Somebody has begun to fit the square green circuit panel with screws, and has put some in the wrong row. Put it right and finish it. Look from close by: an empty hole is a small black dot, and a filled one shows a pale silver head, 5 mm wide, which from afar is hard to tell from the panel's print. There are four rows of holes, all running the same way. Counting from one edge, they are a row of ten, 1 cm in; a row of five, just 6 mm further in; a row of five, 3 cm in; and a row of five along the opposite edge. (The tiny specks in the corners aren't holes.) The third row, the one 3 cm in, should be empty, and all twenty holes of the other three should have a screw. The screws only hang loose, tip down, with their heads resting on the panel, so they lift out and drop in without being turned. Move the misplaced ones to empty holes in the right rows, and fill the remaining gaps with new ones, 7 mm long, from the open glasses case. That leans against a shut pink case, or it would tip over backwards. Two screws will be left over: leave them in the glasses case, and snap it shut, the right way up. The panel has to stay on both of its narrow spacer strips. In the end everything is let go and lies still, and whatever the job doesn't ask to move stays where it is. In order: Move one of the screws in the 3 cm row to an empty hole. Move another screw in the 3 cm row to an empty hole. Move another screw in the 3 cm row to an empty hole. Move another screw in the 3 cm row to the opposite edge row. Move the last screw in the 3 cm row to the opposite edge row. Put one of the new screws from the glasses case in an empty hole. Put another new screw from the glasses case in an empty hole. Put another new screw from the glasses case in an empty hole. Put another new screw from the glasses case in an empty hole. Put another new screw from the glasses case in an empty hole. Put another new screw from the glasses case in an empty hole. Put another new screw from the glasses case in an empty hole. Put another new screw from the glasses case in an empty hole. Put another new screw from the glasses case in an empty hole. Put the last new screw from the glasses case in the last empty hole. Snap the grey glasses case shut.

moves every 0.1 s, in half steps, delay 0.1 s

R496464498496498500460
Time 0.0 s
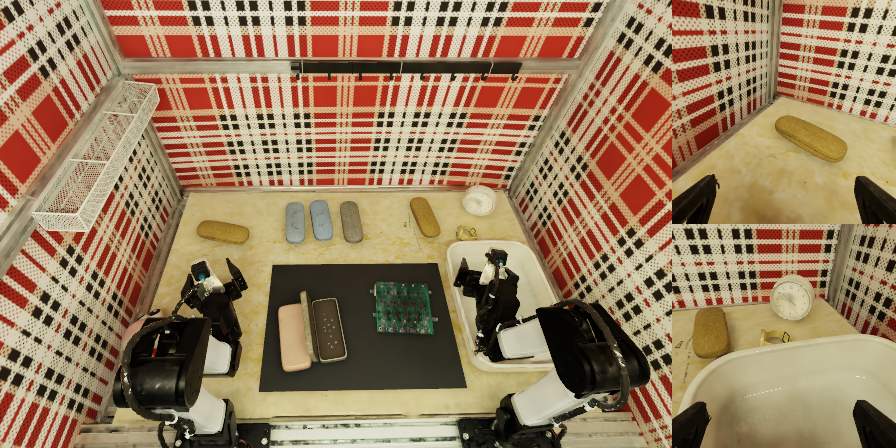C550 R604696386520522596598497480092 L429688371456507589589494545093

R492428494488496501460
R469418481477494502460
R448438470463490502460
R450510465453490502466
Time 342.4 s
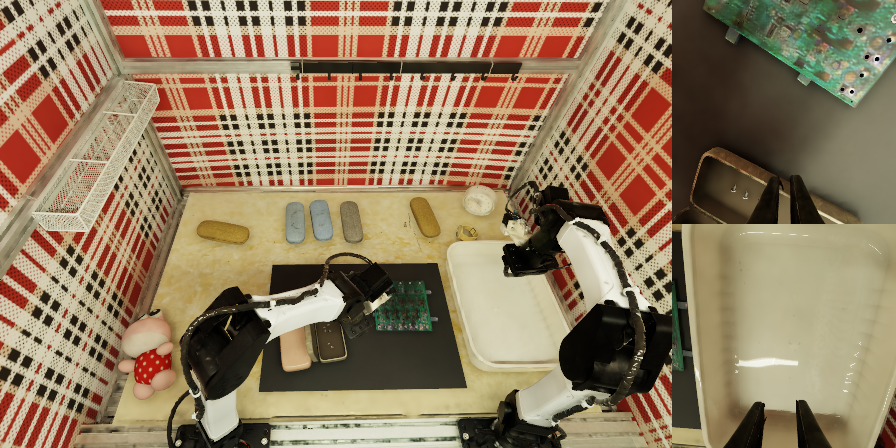C550 R612681369498599515599500513020 L518708350509596527550519416009

L451484483465540523500
L452496479463542526500
L452500479463542526500
L459504480470534521500
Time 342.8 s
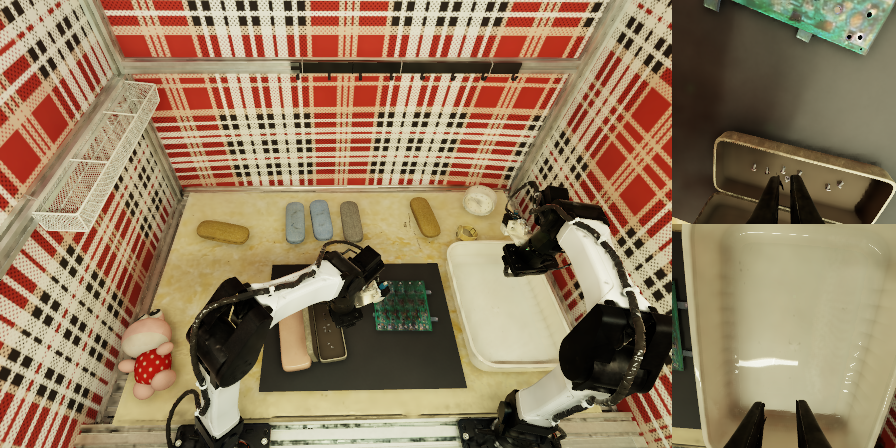C550 R612681369498599515599500513020 L511707351501599511533510406009

L464504483475526515500
L472504484480520510500
L485496490487514505500
L494496495493508501500
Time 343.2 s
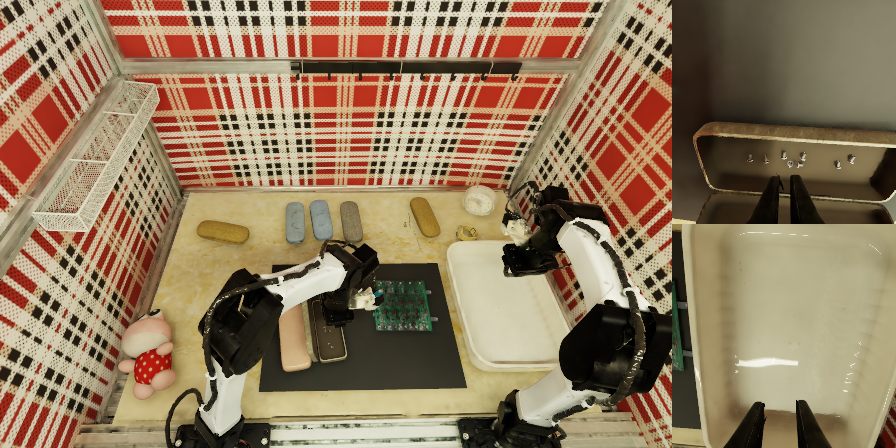C550 R612681369498599515599500513020 L506710350491600500521502402009

L498496495495504497500
L499500497
L498506499
L498510499
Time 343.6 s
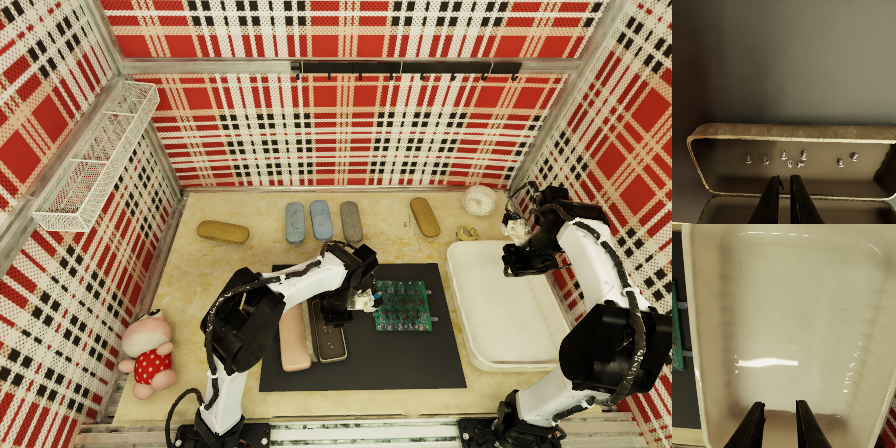C550 R612681369498599515599500513020 L505711350490600499518501402009

L499506497
L500502496
L500498496
L501498494
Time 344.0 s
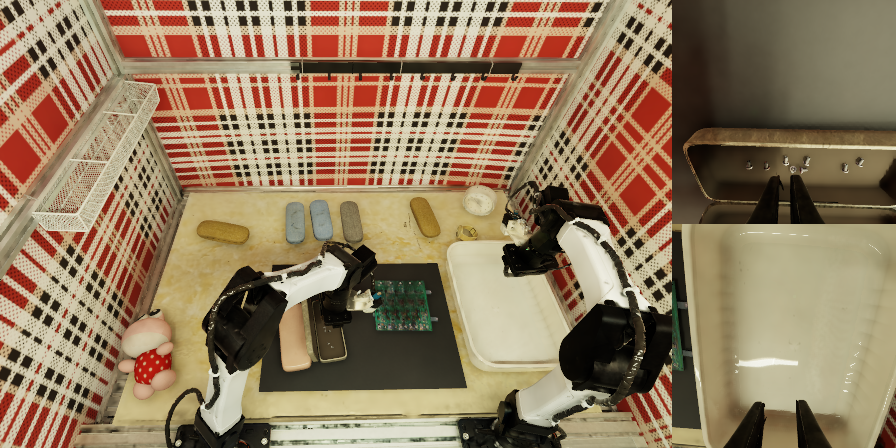C550 R612681369498599515599500513020 L505712350491600498518500402009

L500496496
L500496496
L501494498
L501494498
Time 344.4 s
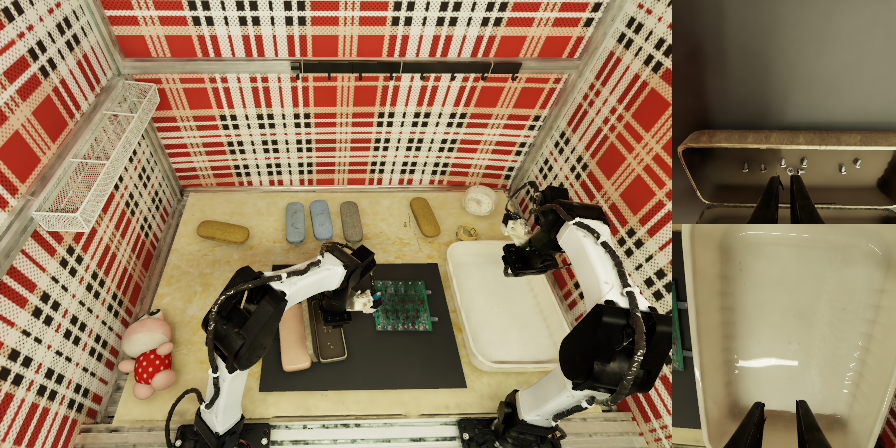C550 R612681369498599515599500513020 L505713350492600497518499402009

L500494500
L498494499
L500494500
L498494499
L498494499
L500494500
L500494500
L500496500
L499496502
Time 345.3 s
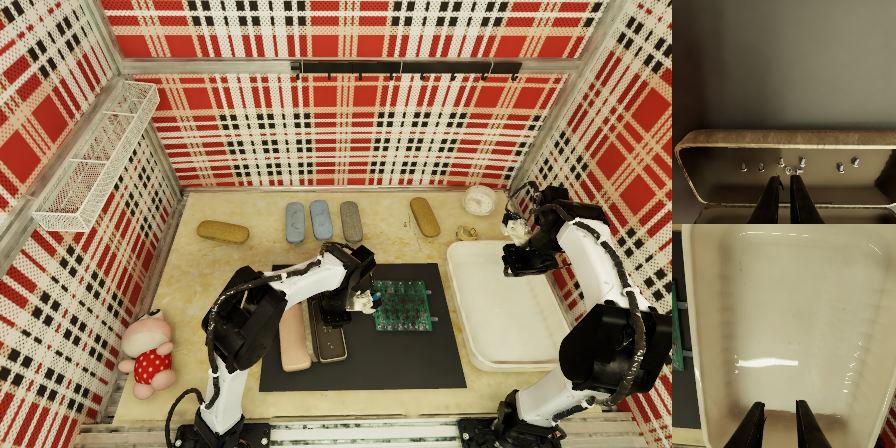C550 R612681369498599515599500513020 L505713350492600496518498402009

L501496503
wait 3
L499506502
L498512504
L496518503
L496524505
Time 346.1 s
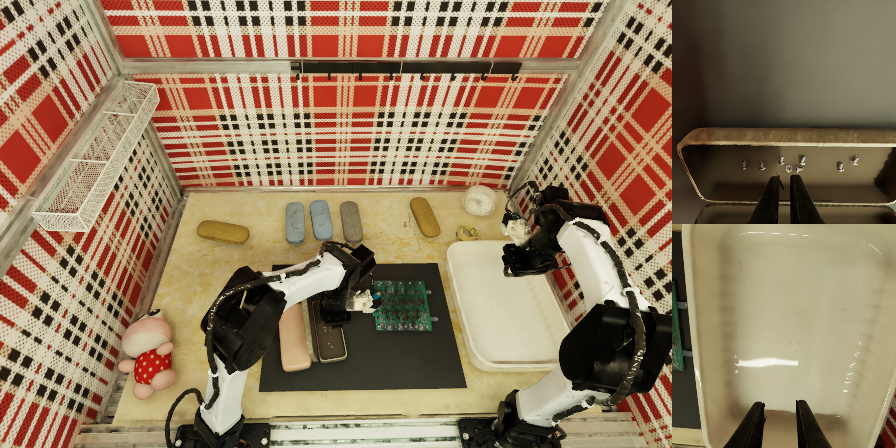C550 R612681369498599515599500513020 L505712350492600497518498402009

L497526505
L499524506
L502522505
L500518504
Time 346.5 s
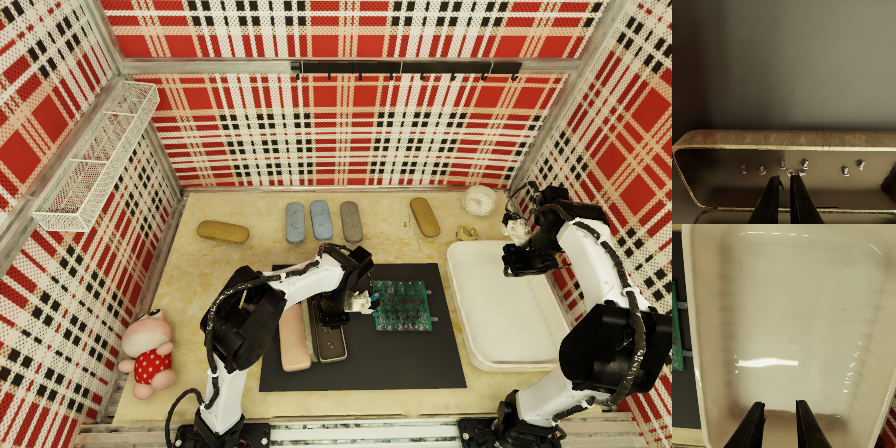C550 R612681369498599515599500513020 L504714350492600497518498402009

L502516505
L501516503
L501516503
L501516503
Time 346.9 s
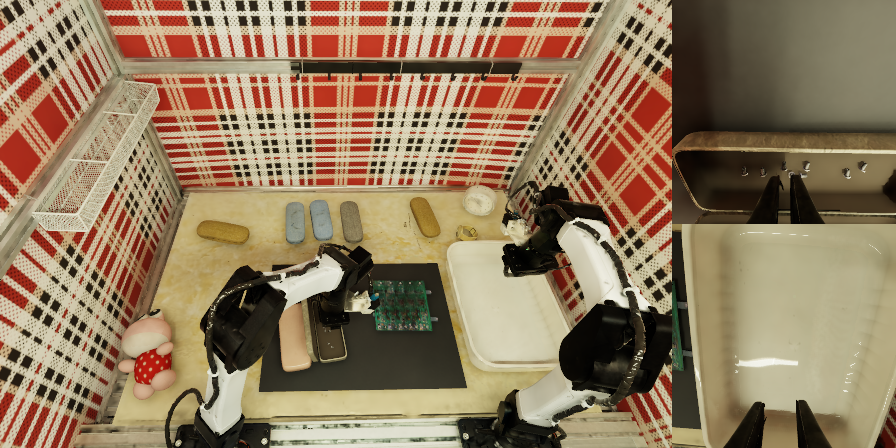C550 R612681369498599515599500513020 L504714350492600497518499402009

L499514502
L498514499
L498514499
L498510499
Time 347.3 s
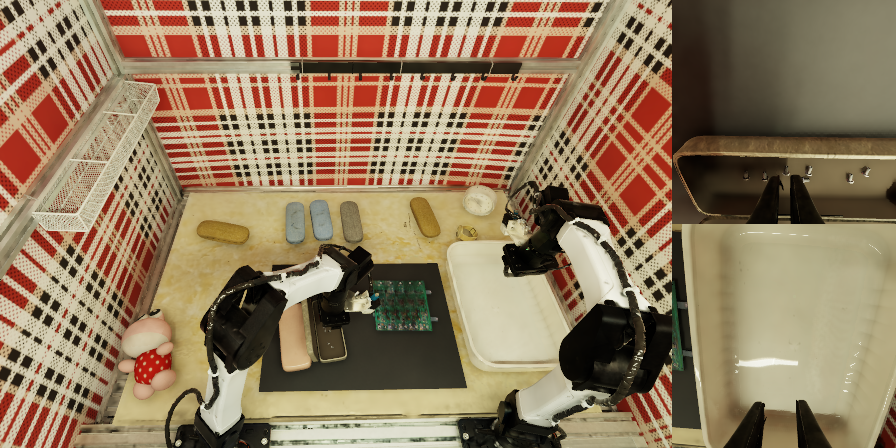C550 R612681369498599515599500513020 L504716350493600498518499402009

L498506499
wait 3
L497504501
L497510501
L497516501
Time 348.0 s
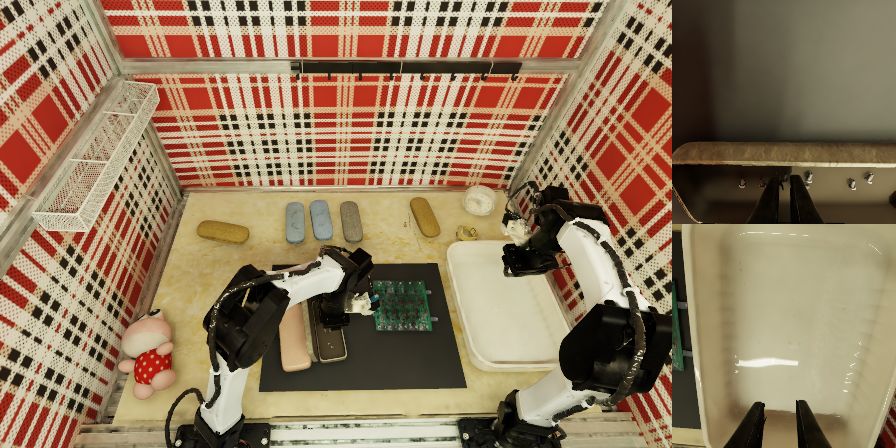C550 R612681369498599515599500513020 L504717350492600497518498402009

L499516502
L499512502
L501506503
hold
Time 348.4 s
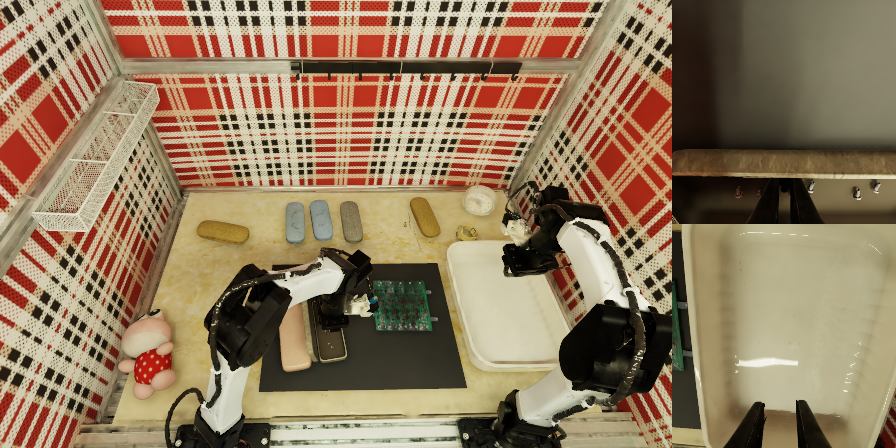C550 R612681369498599515599500513020 L504719350492600497518498402009

hold
L501504503
L501504503
L501504503
L501504503
L501504503
L501504503
L501504503
L500504500
L500504500
L498504499
L498504499
L500502500500500500495
L502498501500500500495
hold
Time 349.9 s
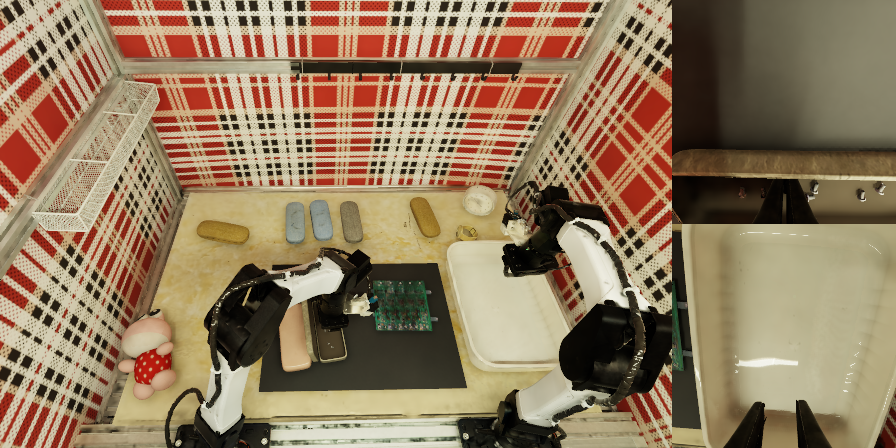C550 R612681369498599515599500513020 L504719351492600498518499402004

L504498497
L504498497
L504498500
L504498500
L504498500
L504498500
L504498500
L509476504507500495500
L514454509511500490500
L514438511516500485500
L517424515519500483500
L534410503516484485500
L549406490510468489500
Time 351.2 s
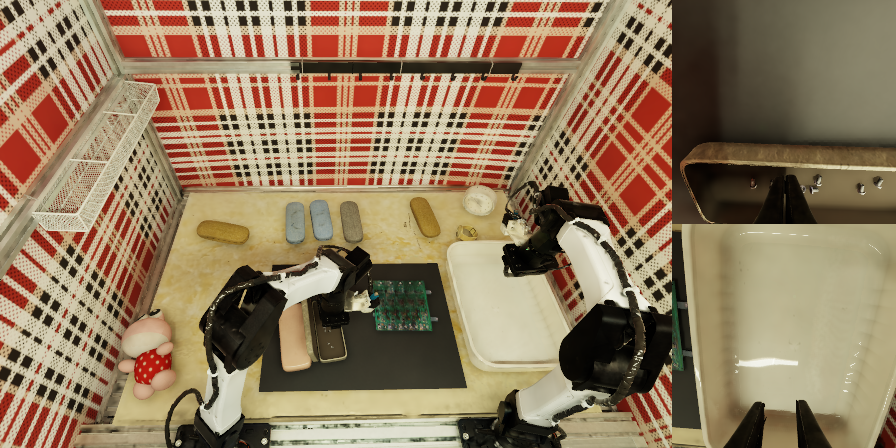C550 R612681369498599515599500513020 L505715352496600502519503402003

L566420479503452495500
L577434464499444497500
L575460454493440501500
L569480449489436504500
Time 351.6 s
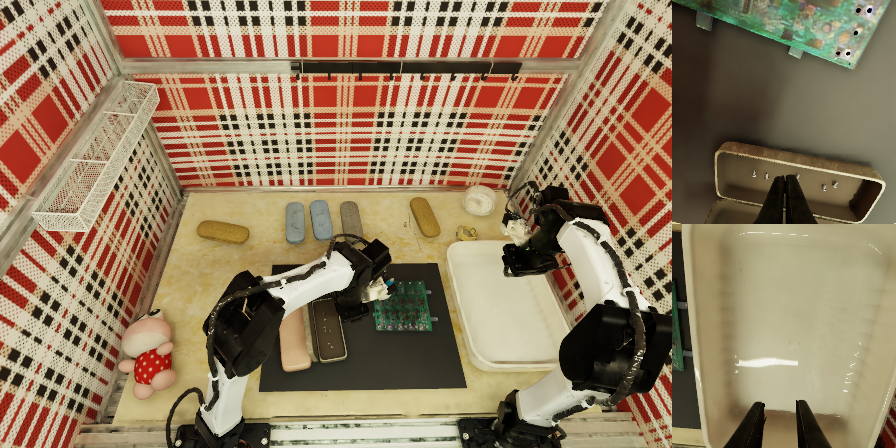C550 R612681369498599515599500513020 L517705352500600506536506407003

L544484459492448503500
L548478461493448501500
L557474461493446501500
L552474470494456499500
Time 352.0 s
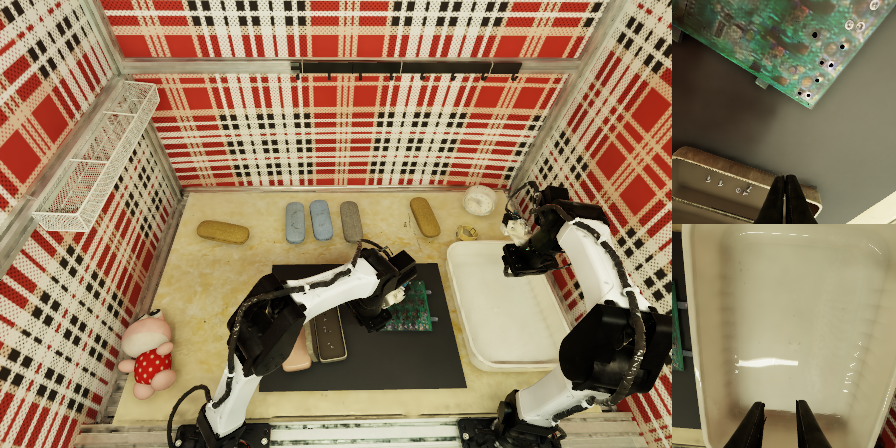C550 R612681369498599515599500513020 L527706347497600503556504417003

L559478462494452499500
L558478455490448502500
L546476465493456501500
L547484463493454501500
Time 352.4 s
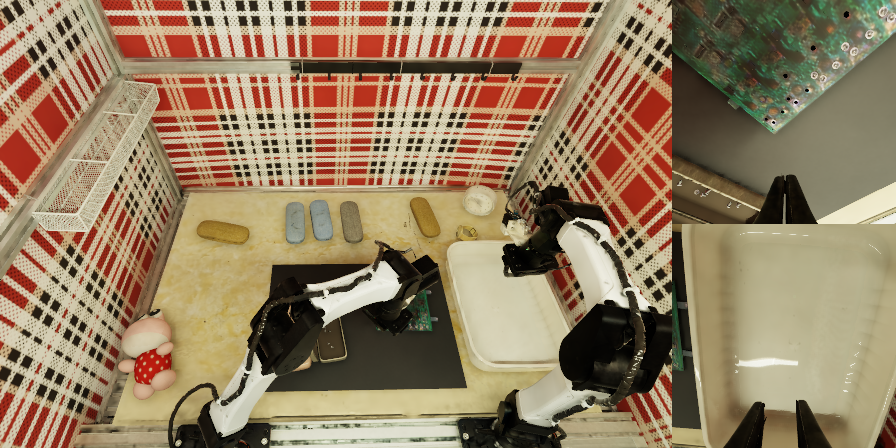C550 R612681369498599515599500513020 L538706344497600501572502431003

L542492458492448503500
L541510466492444503500
L529522467492446503500
L513522473492452503500
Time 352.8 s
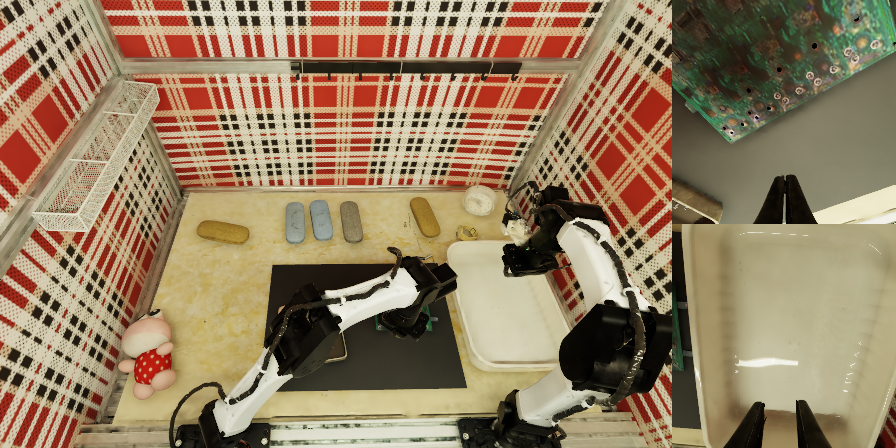C550 R612681369498599515599500513020 L546709340497600497585501448003

L508516484496466500500
L506514487498478499500
L503514488498488499500
L503512490498492499500
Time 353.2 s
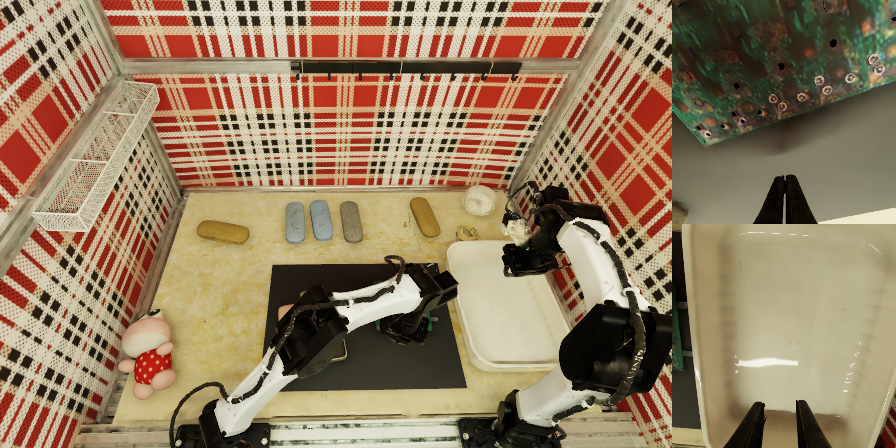C550 R612681369498599515599500513020 L547714339497600495592501461003

L503510490
L503506490
L503506490
L500506491
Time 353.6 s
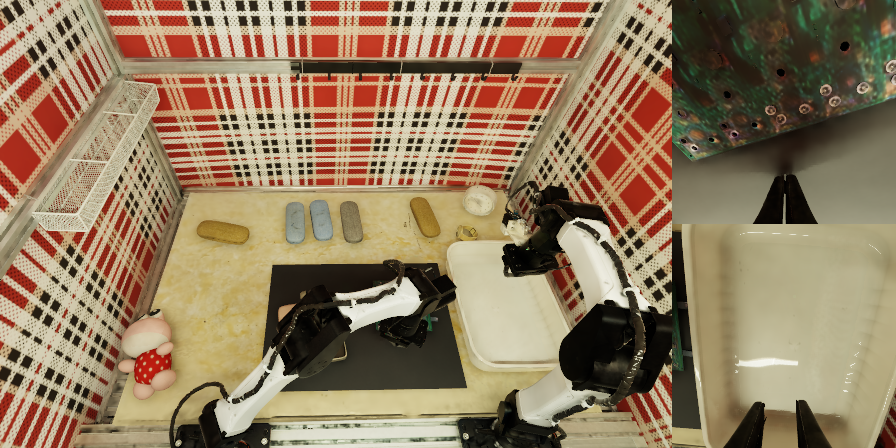C550 R612681369498599515599500513020 L547718338497600495593501462003

L500502491
L500498491
L501492489
L501492489
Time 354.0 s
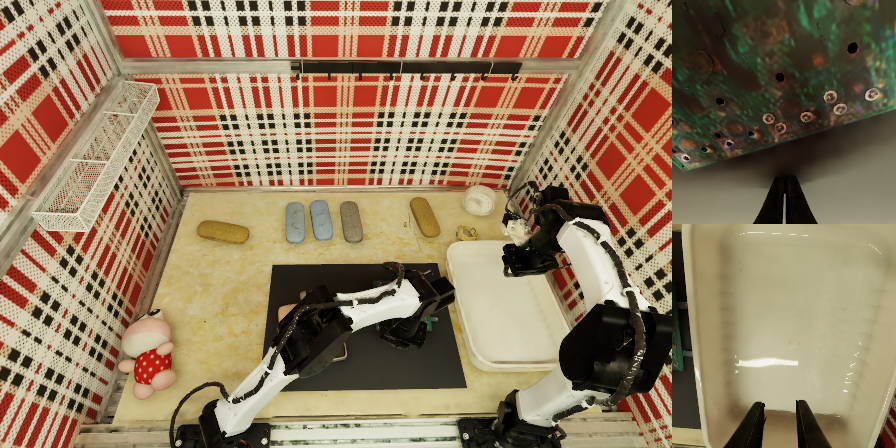C550 R612681369498599515599500513020 L547719338497600495593501462003

L501492489
L502492492
L500492491
L500492491
L500492491
L501492489500496500511
L501492489500496500511
L503492490500496500507
L506492487
L506492487
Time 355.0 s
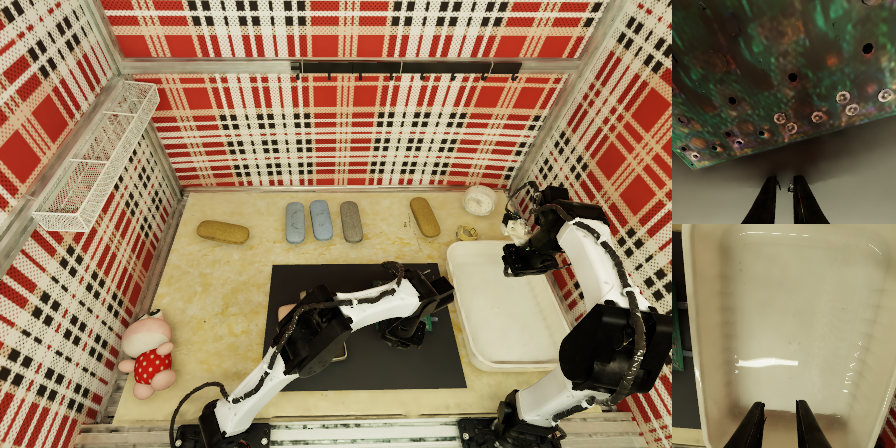C550 R612681369498599515599500513020 L546719339495600495593502463013

L506492487
L506450487504498495507
L506408487510498494507
L509396486522498486500
L510384485537500478500
L502396486548500474500
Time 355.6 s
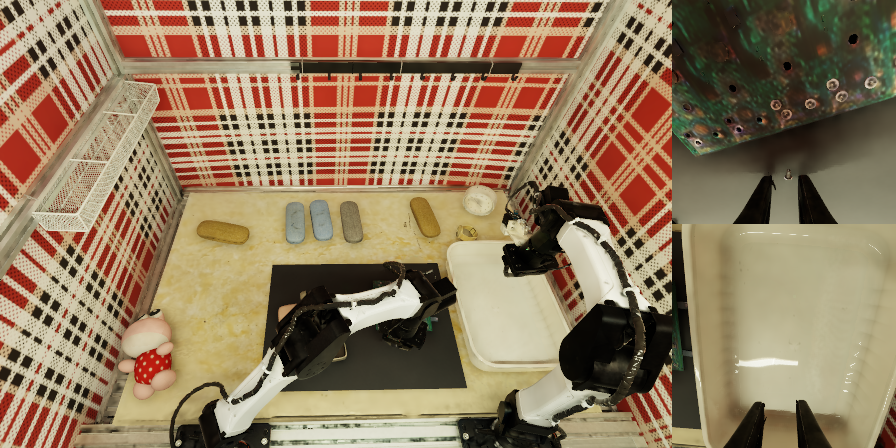C550 R612681369498599515599500513020 L546714337497600500592503462019

L504416495555498473500
L511440505558496472500
L514452511559496471500
L514452511560496469500
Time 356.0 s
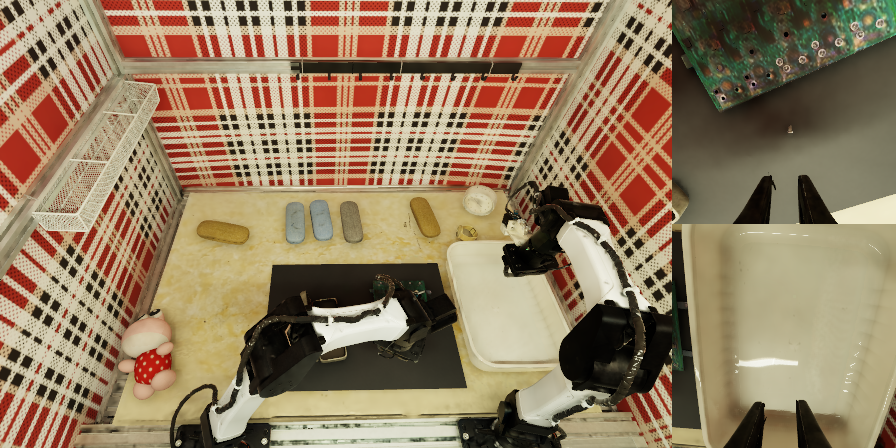C550 R612681369498599515599500513020 L543711332504597522591505459019

L517442515561494465500
L525434517563494462500
L525432517564494460500
L523434516564494460500
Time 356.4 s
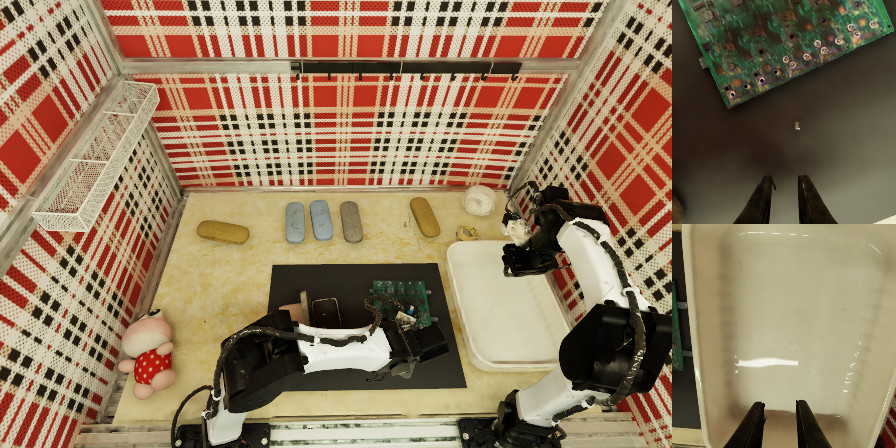C550 R612681369498599515599500513020 L542711331513588545591507458019

L522434515564494460500
L523430516562494459500
L523426516563496457500
L525428517559496460500
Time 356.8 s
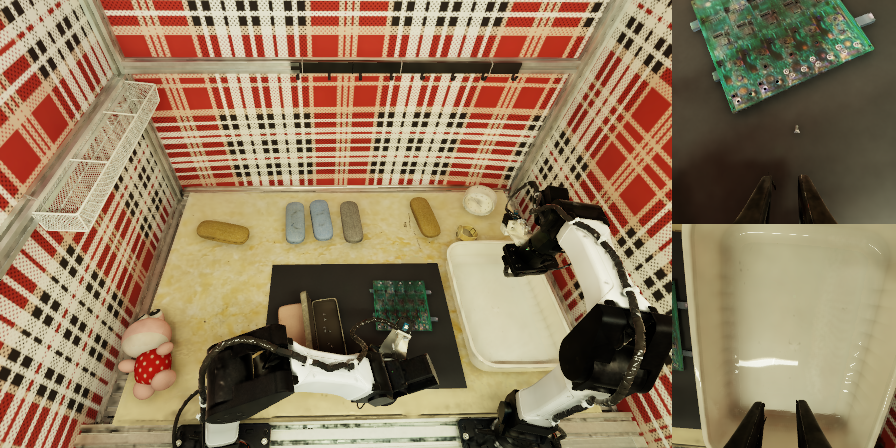C550 R612681369498599515599500513020 L541713330521575562591509459019

L524430518557496461500
L529442523543496465500
L527456526529496472500
L524466523519496480500
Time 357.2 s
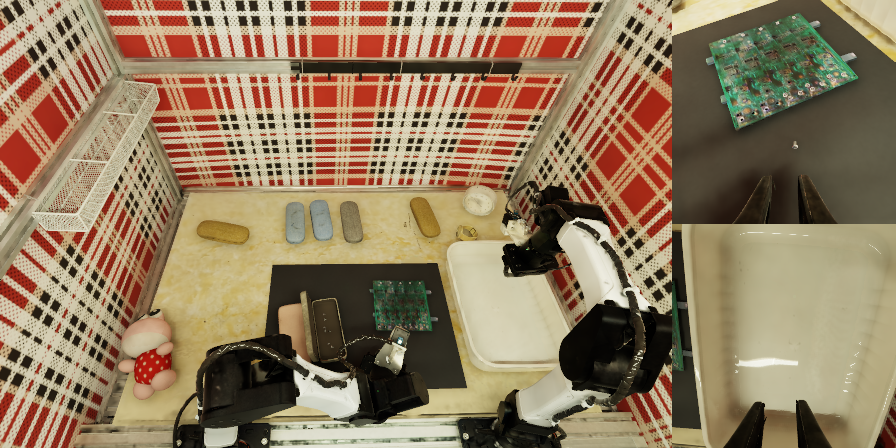C550 R612681369498599515599500513020 L543711331531556577591507459019

L518478518513496486500
L513482515510496489500
L507486517509496491500
L506488516506496492500
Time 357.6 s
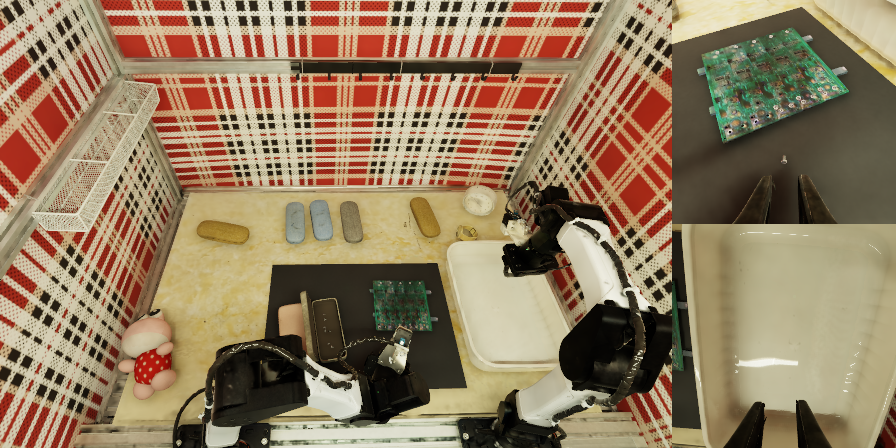C550 R612681369498599515599500513020 L545712332532553578591505459019

L506488514506496492500
L509490513506496492500
L508488511506498492500
L507482508506498492500
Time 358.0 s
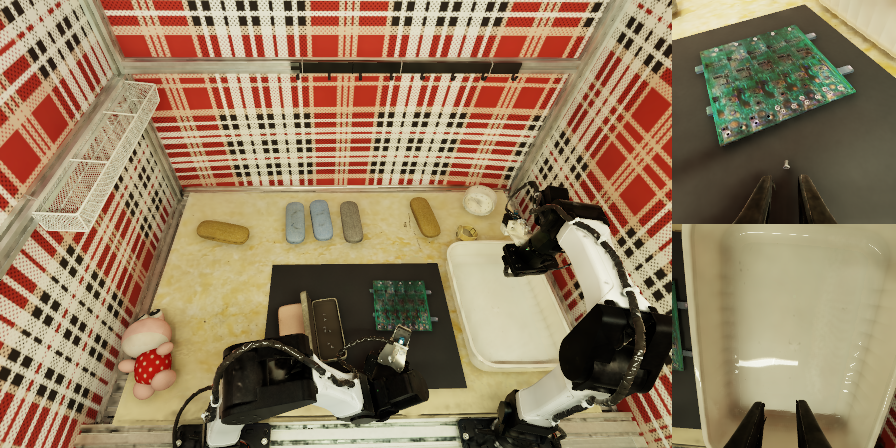C550 R612681369498599515599500513020 L545715334532553579591505460019

L508476506506498492500
L506474505506498492500
L506476505505498494500
L505476504505498494500
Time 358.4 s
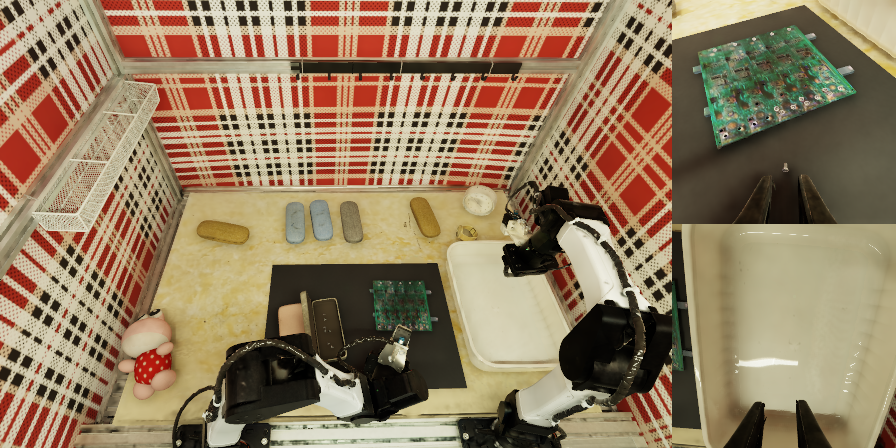C550 R612681369498599515599500513020 L546715334533552579591505459019

L503478504504498495500
L503480504503498495500
L503482504
L504482502
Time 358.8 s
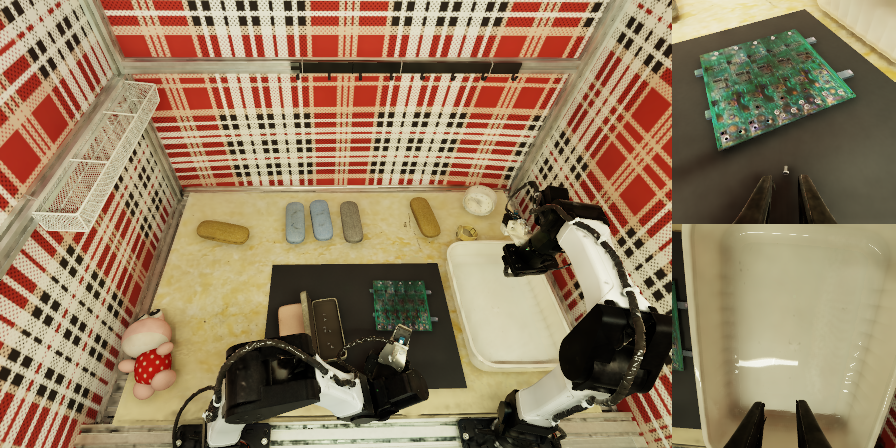C550 R612681369498599515599500513020 L545714335532551580591505460019

L504484502
L504486502
L502492501
hold
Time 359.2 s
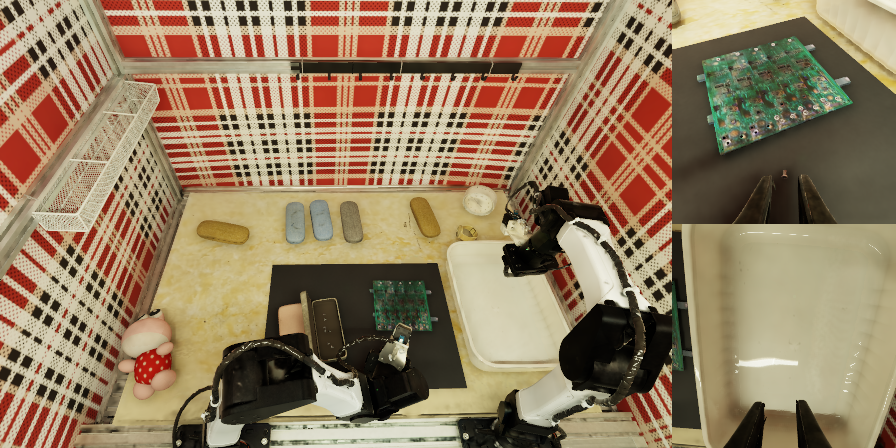C550 R612681369498599515599500513020 L546712335533550580592503460019

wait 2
L503512504500498500500
L505520509500496500500
L506526512
L506534512499494502500
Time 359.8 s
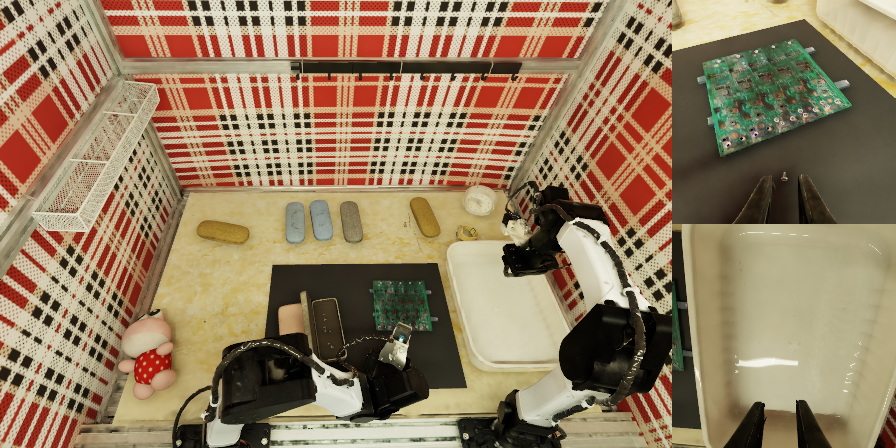C550 R612681369498599515599500513020 L546712335533549580592503461019

L505538509
L503536508
L503534508500496500500
L503534508500494500500
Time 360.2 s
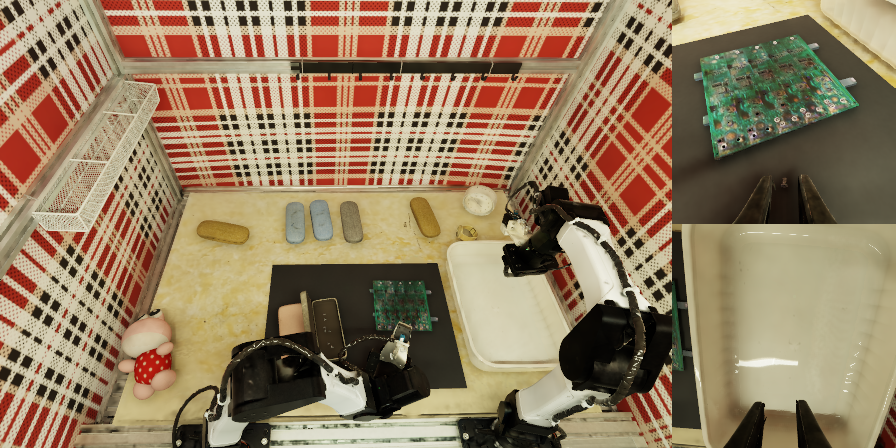C550 R612681369498599515599500513020 L547715337531549581593503462019

L504532506
L503526504
L503520504
L501520503
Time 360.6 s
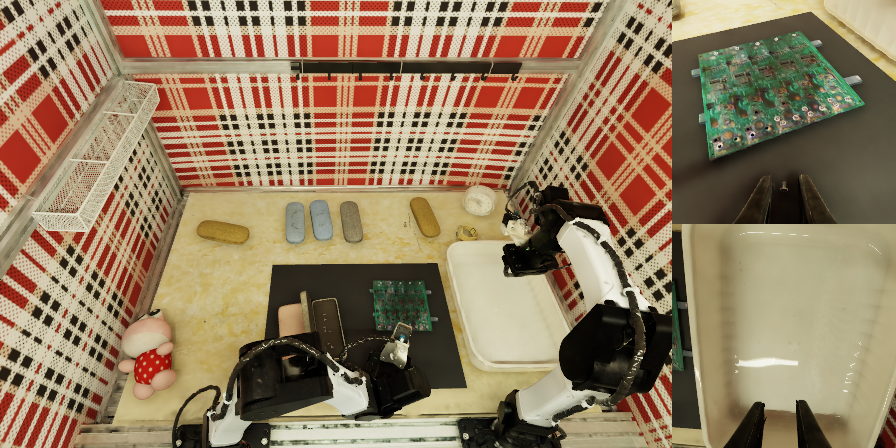C550 R612681369498599515599500513020 L547717338530549582593503463019

L499520502
L499522502
L497520501
L500512500
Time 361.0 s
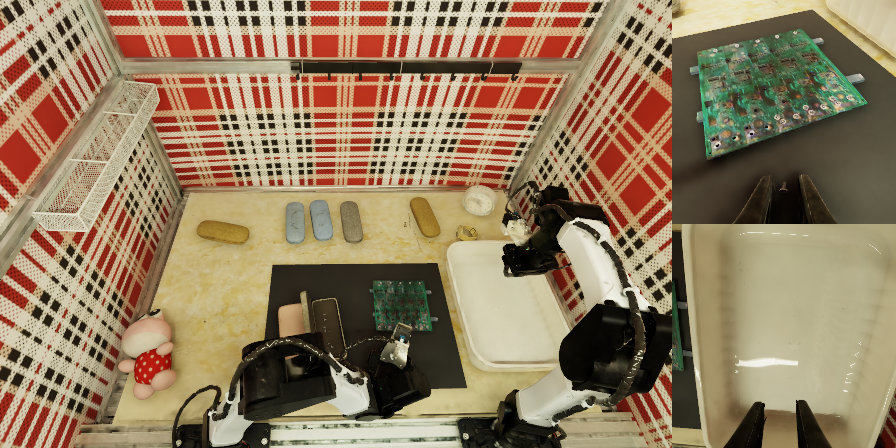C550 R612681369498599515599500513020 L547718338530549582593503464019

hold
hold
hold
hold
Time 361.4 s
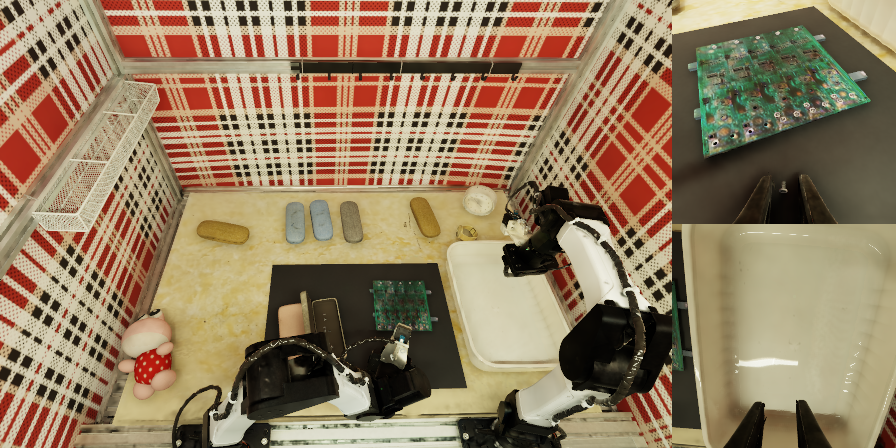C550 R612681369498599515599500513020 L547719338529549582593503465019

L498502499499500502495
L498502499499500502495
L498502499499500502494
L498502499499500502494
L498502499499500502495
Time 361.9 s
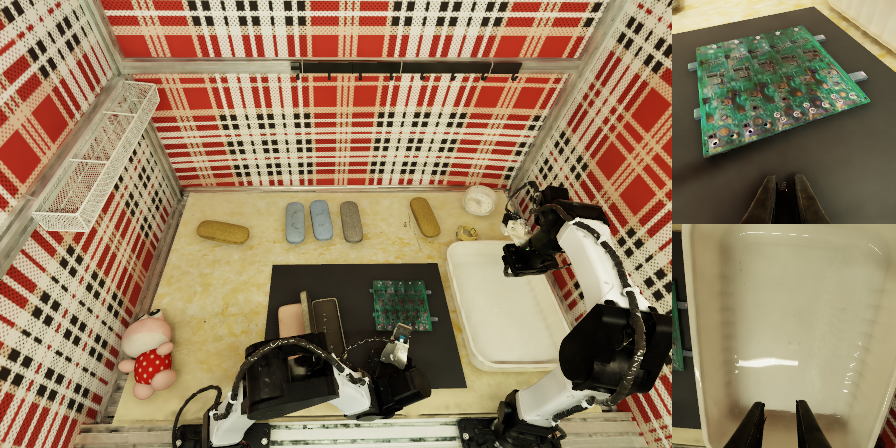C550 R612681369498599515599500513020 L547719338529549582594503465012

L498502499499502502495
L498502499499502502495
L501502498499502502495
hold
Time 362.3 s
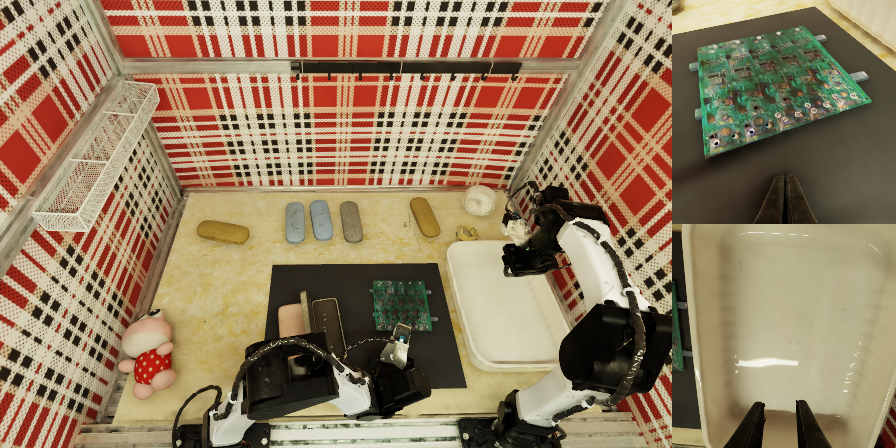C550 R612681369498599515599500513020 L547719338529549582594503465003

hold
hold
L501502498499502502507
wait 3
L504482500500500496500
L509462500501502489500
L511452501502502487500
L513442502503500484500
L506428505495508496500
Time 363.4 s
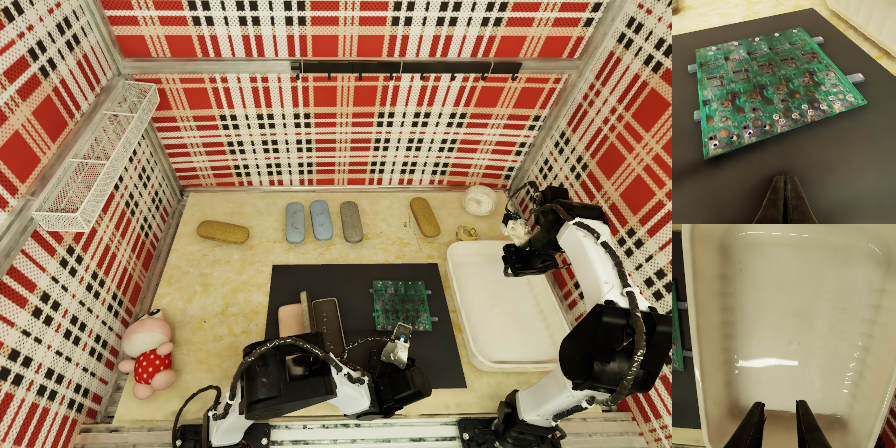C550 R612681369498599515599500513020 L548717338531549582593501464003

L501422507485516508500
L497426510478524518500
L497440510473528523500
L490474502469532532500
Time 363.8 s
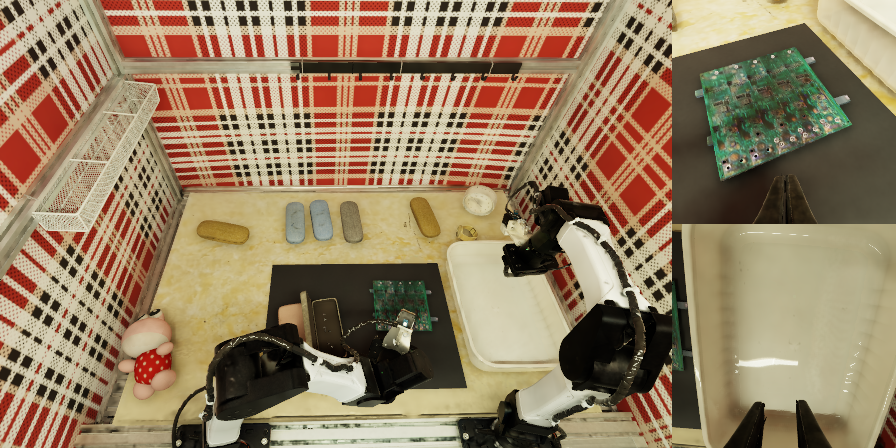C550 R612681369498599515599500513020 L548705341534557575590502457003

L485498495467534537500
L481502493467536537500
L483494494467536535500
L485488495467536531500
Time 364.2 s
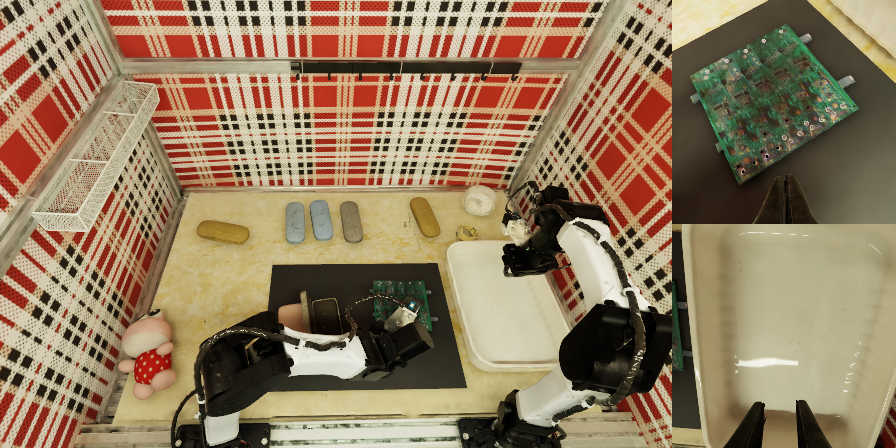C550 R612681369498599515599500513020 L546707343531573561584509446003

L487486496467536531500
L485494495467536531500
L481504493466536534500
L478516491464536538500
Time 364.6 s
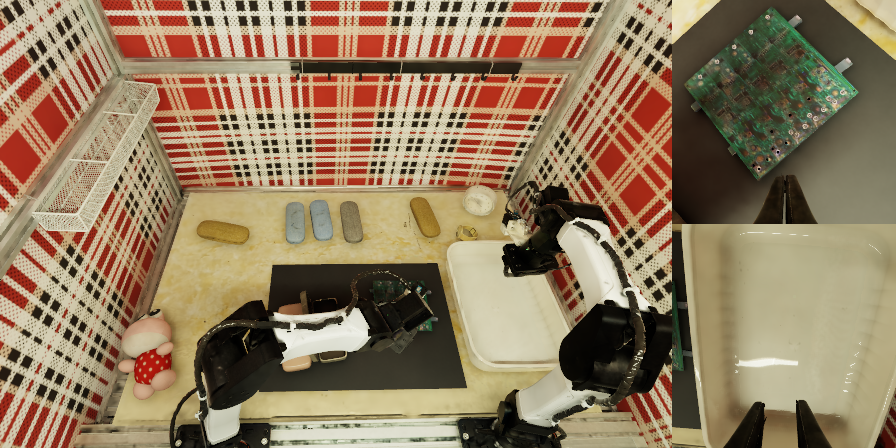C550 R612681369498599515599500513020 L544702345529585544573510433003

L474516490464536538500
L474512490464536538500
L472510489465536536500
L472508489465536536500
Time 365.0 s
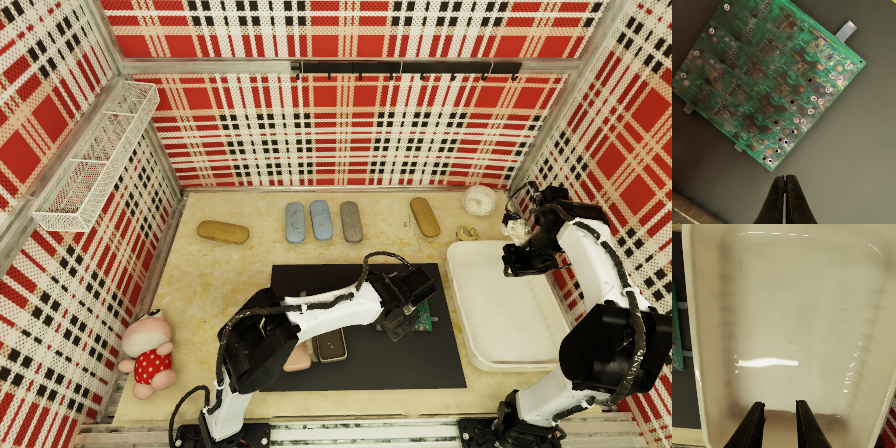C550 R612681369498599515599500513020 L543703347519595526560510421003

L470510488464536538500
L469508485463536540500
L468508484463536540500
L464510483469528532500
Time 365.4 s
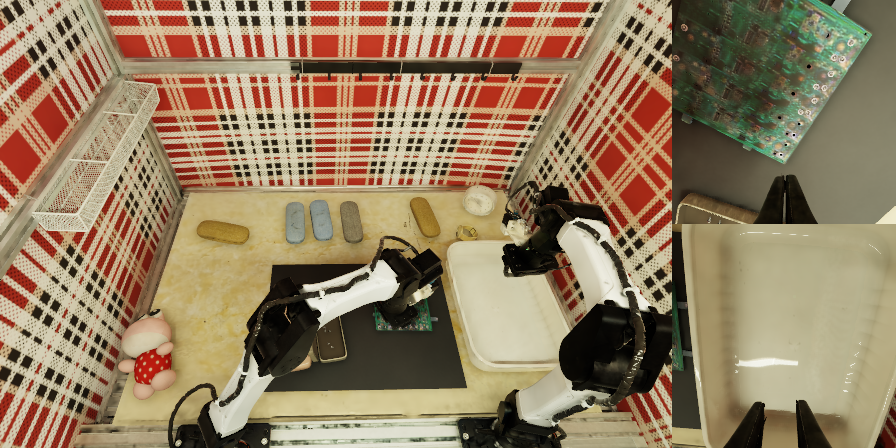C550 R612681369498599515599500513020 L542703350506599510546506411003

L462514482474522525500
L464524483481512517500
L478530491488508512500
L488530497493504505500
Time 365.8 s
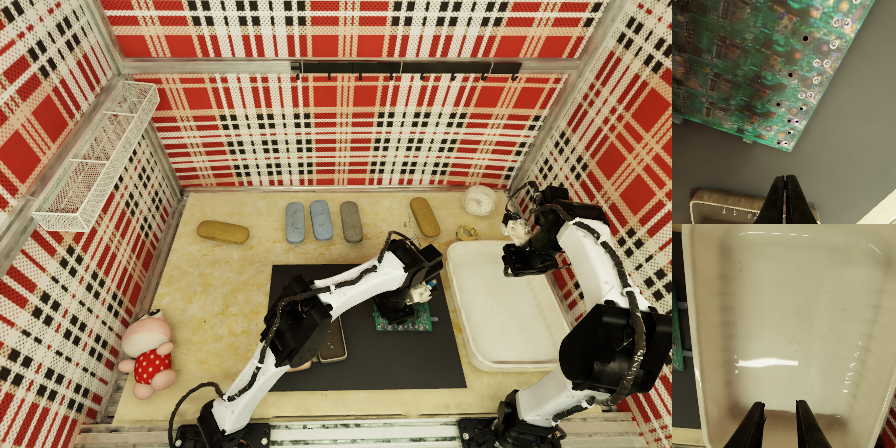C550 R612681369498599515599500513020 L539705350496600500537502407003

L491532496494504504500
L494532499495502502500
L497532501
L499532502
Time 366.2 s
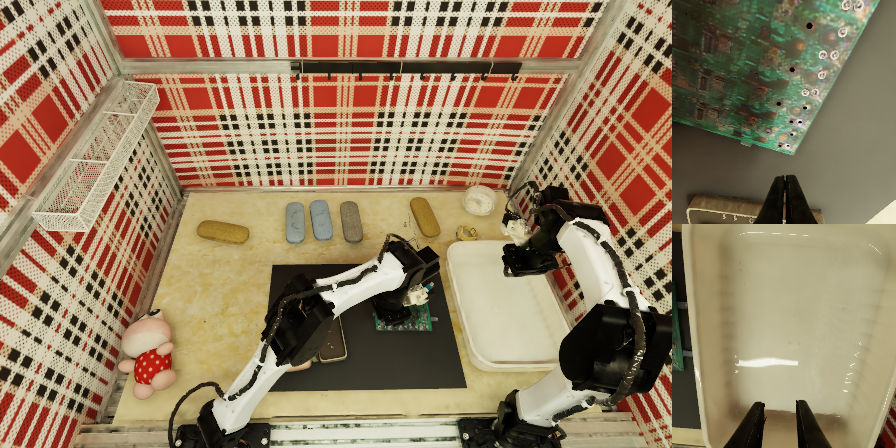C550 R612681369498599515599500513020 L537708350494600499535501406003

L497532501
L498532499
L500528500
L498524499
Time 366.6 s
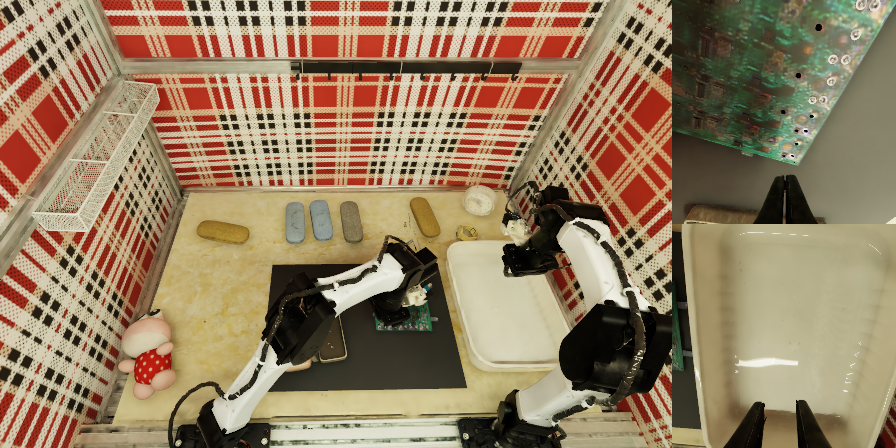C550 R612681369498599515599500513020 L537711351495600499535501406003

L499518497
L498516495
L498514495
L498514495
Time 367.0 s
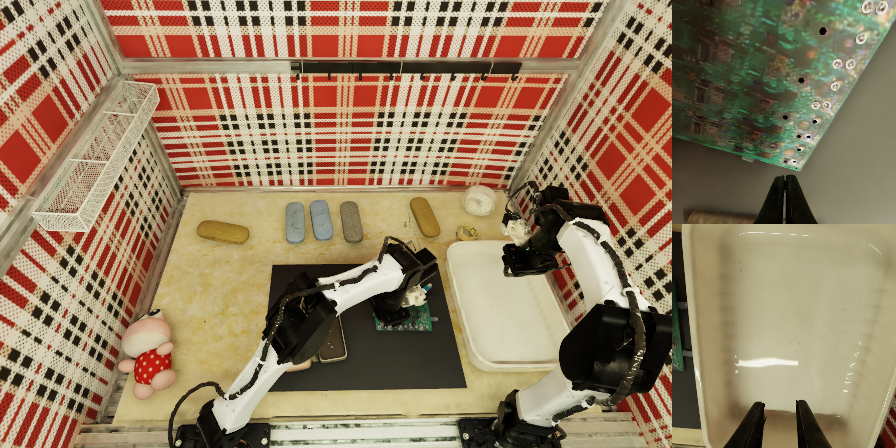C550 R612681369498599515599500513020 L538712352495600499535500406003

L498512495
L497508496
L499504497
hold
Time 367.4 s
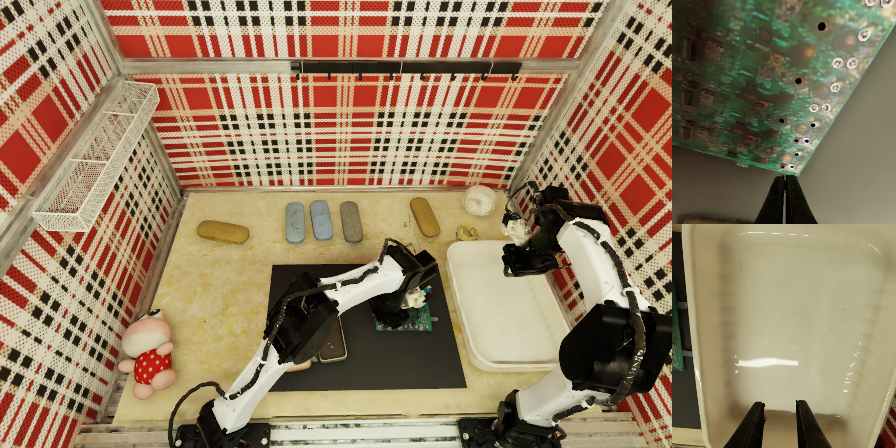C550 R612681369498599515599500513020 L537714351494600497535499406003

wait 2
L499504502
L498510504
L497514505
L500514504
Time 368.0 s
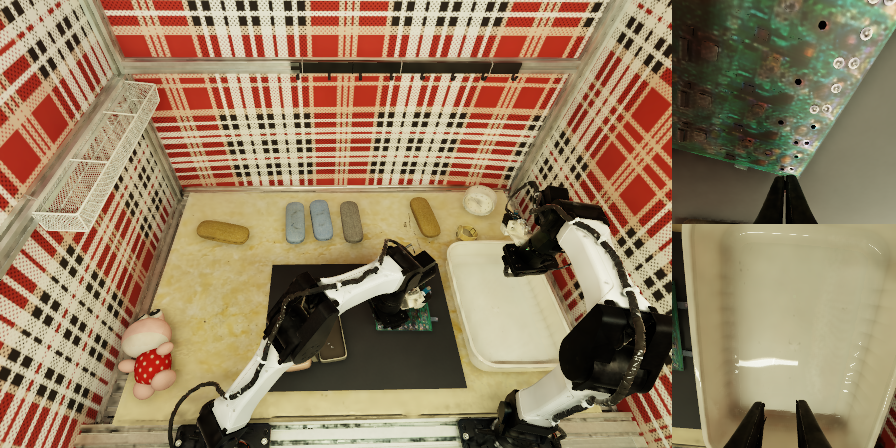C550 R612681369498599515599500513020 L537715351494600497535499406003

L502512505
L501508503
L502504501
hold
